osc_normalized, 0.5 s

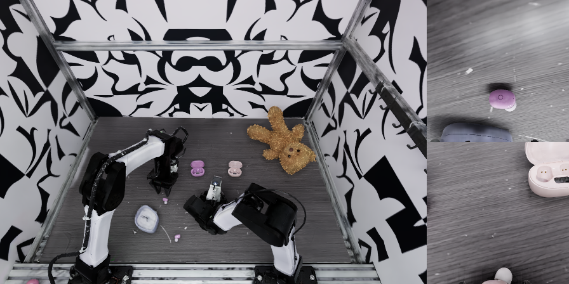R 308 -75 22, 86 -16 -49, -21 -98 -5, 37. L 288 131 58, -34 8 -94, -31 -95 3, 38. Camera -116 -61 891, 62 -1 -78, 0 -100 1

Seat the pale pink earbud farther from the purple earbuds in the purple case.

[0.004, 0.002, -0.003, 0.007, -0.004, 0.001, 0.23, 0.000, 0.000, 0.000, 0.000, 0.000, 0.000, 0.22]
